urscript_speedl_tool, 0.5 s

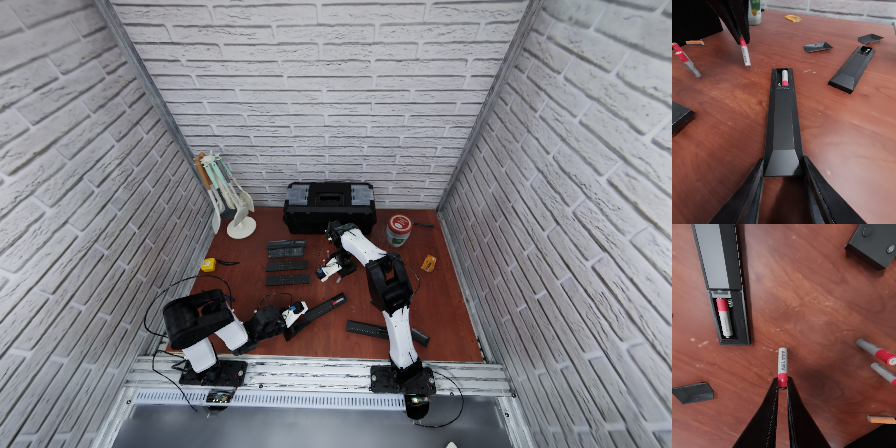R 20 874 458, -5 99 -9, -51 5 86, 9. L -121 919 302, 75 51 42, 49 1 -87, 40. Camera 932, 0 77 64, 100 1 0

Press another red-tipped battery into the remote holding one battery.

speedl(in_tool([0.031, -0.073, 0.016, -0.03, 0.68, 0.04]), a=5) # right
rq_move(255) # right
speedl(in_tool([0.000, 0.000, 0.000, 0.00, 0.00, 0.00]), a=5) # left
rq_move(172) # left
